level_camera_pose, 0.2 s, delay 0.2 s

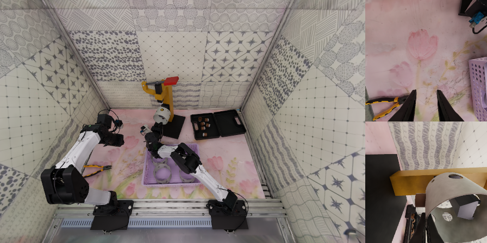R -149 782 611, 27 -2 96, 2 -100 -2, 2. L -376 741 436, 6 95 32, 99 -1 -14, 32. Camera 895, 0 78 63, 100 -1 0
R463696403527498596502400498002 L406685359506595532599499486032

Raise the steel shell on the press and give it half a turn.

R463698401527505596501400505000 L406685359506595531599499486032
